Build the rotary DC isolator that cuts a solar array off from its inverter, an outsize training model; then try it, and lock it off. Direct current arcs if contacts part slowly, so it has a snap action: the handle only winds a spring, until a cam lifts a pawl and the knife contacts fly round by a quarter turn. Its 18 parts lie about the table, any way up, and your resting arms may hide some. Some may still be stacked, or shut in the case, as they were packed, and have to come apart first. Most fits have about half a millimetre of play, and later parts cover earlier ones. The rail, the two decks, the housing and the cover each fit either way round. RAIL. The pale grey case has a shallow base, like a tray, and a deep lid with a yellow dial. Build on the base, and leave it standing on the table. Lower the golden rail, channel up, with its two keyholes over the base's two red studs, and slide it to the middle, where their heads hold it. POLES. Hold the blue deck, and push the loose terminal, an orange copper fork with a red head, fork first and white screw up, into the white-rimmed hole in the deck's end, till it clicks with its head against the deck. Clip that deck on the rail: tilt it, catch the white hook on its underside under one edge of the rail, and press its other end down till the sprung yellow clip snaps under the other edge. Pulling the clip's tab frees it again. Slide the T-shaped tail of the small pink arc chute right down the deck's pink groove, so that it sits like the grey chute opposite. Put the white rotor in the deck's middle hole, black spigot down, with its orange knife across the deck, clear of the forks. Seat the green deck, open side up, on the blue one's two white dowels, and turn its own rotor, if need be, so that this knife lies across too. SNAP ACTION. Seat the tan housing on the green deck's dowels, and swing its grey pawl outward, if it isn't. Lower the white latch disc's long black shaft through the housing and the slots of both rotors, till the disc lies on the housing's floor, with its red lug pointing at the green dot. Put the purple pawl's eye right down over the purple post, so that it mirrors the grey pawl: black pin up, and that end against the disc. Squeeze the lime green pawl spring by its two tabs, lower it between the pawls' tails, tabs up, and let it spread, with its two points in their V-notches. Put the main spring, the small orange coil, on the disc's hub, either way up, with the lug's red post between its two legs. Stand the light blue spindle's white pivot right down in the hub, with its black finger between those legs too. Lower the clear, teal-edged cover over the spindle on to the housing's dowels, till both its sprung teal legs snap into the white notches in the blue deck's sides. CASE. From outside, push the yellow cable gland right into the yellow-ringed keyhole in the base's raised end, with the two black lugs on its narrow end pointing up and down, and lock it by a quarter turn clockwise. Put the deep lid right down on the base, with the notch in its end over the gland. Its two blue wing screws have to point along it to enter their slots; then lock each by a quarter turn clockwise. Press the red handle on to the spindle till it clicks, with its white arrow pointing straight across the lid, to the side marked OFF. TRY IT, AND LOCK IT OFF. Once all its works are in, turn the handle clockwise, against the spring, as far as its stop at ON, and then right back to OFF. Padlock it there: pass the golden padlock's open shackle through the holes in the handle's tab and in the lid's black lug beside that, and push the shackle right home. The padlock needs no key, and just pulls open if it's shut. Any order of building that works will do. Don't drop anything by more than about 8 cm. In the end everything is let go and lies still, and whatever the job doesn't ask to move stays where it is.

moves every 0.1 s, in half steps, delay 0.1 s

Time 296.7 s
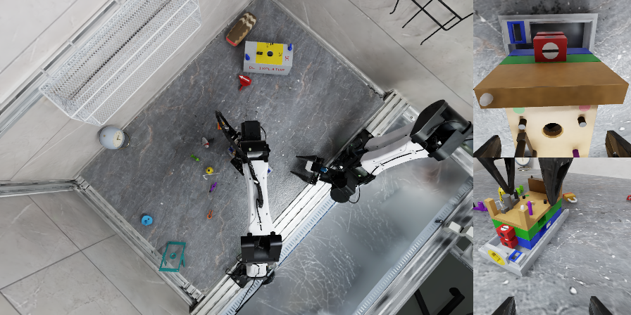C585 R556715262411532533535500594060 L513712268501600499574500567086

L497456489503500500460
L497462494504500502460
L497464497506500500460
L496466498506500500463
